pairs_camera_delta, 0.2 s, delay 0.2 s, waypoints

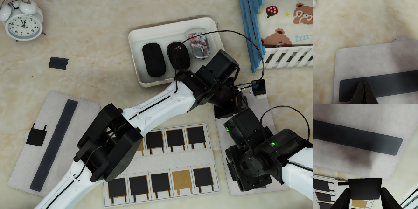R 201 160 809, -6 32 95, 29 91 -29, 43. L 241 7 923, 74 28 60, -3 92 -40, 0. Camera 868, 1 -39 -92

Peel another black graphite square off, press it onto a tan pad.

R: position x=-21 y=-2 z=-6 rotation rx=+1.5 ry=-8.0 rz=-23.2 grip=-8 | L: position x=-17 y=-27 z=-73 rotation rx=-0.7 ry=+0.2 rz=+0.1
